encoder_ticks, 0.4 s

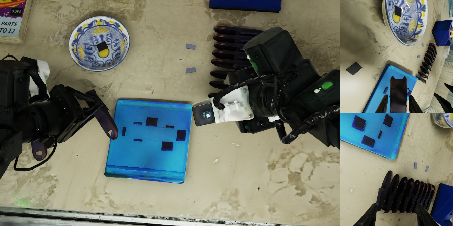R joints 37 84 55 -31 -7 -70, 275 -77 105, 32 40 -86, 88 22 42, 55. L joints -10 65 31 -20 29 -51, 259 177 93, 42 -56 -71, 36 -62 70, 26. Camera 3 2 860, 31 4 -95, 1 -100 -4
2466,2998,2669,1699,1965,1250,55,1936,2783,2404,1819,2373,1464,26

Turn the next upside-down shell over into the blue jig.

2404,2889,2536,1922,1787,1085,56,1880,2840,2342,2194,2546,1311,0
